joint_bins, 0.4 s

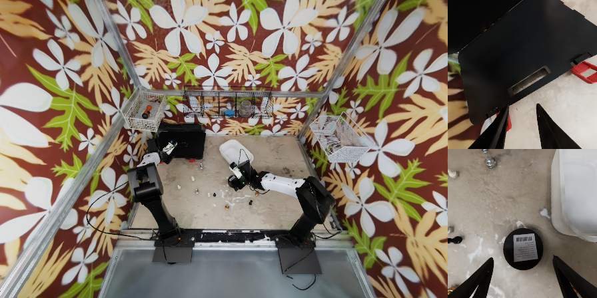R joints 42 99 56 -12 0 -1, 311 -19 65, 43 39 -82, 68 -74 0, 91. L joints 20 111 76 -19 19 49, 475 418 93, 64 -12 -76, -48 -83 -28, 44. Camera -116 66 895, 63 -1 -78, 0 -100 1

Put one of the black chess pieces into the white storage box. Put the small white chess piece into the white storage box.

130 99 105 117 128 127 142 122 89 83 126 111 92 123
